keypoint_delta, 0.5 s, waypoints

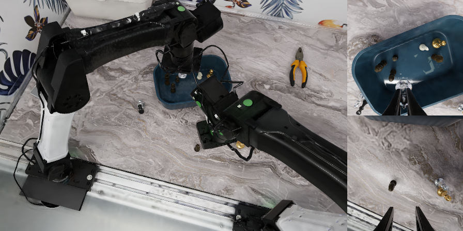R 101 612 208, -7 98 19, 96 1 27, 31. L 24 601 413, 5 98 21, 98 -1 -19, 11. Camera 722, -1 92 40, 100 1 0

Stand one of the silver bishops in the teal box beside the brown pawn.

R475516481501501510512499505 L522524529480500510500500500
